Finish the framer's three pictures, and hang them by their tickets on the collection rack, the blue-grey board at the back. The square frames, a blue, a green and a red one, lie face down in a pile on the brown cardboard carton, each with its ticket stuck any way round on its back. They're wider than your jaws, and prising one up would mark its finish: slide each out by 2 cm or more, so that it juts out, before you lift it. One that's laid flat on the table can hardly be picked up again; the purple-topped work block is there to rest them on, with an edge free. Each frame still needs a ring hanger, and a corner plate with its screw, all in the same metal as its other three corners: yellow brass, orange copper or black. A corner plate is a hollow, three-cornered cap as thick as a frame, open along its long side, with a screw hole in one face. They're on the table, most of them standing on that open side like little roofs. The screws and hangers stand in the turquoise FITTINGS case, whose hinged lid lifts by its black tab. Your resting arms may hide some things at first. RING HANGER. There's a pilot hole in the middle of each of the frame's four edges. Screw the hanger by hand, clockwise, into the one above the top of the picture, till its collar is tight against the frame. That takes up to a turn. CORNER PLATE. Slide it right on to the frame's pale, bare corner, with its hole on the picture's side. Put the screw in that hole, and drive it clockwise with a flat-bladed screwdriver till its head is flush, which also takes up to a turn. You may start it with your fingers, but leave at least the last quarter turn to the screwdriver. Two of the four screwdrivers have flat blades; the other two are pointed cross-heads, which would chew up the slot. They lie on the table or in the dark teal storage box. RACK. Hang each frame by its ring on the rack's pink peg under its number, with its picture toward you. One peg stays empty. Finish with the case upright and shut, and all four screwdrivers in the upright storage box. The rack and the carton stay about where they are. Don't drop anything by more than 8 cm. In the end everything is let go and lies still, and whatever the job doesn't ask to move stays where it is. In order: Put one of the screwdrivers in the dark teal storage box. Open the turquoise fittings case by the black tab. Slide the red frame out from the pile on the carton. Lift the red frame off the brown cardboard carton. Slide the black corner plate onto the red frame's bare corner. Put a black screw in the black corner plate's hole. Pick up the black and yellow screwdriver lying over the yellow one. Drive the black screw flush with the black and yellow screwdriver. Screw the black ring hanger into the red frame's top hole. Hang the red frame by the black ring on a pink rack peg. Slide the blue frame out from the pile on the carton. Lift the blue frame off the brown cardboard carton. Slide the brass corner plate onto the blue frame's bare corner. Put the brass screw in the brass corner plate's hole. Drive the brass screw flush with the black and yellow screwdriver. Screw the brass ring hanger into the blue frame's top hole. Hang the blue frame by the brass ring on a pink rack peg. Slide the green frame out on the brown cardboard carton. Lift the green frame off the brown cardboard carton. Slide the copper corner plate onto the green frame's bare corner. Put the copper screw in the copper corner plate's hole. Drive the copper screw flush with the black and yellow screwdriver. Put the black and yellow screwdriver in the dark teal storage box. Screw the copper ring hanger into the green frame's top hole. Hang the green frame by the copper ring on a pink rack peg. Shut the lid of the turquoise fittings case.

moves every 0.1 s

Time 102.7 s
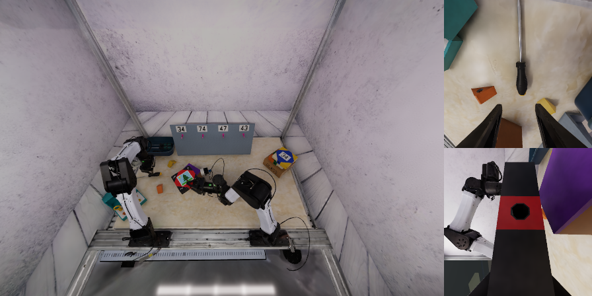C549 R452689346401505515505600505030 L387706380503600499484501599050

L489510506500493502500
L493506506500497502500
L495506505
L495506504
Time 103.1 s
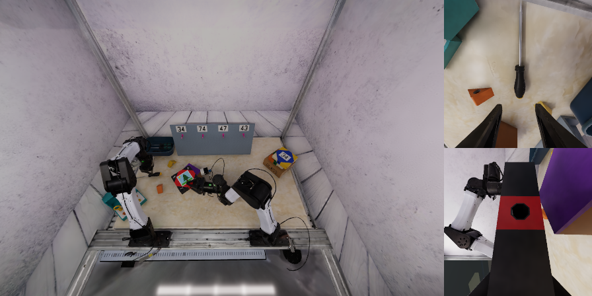C549 R452689346401504515505600505030 L385706380502600500480500598050

L496507503
L496506503
L497504502
L498501501
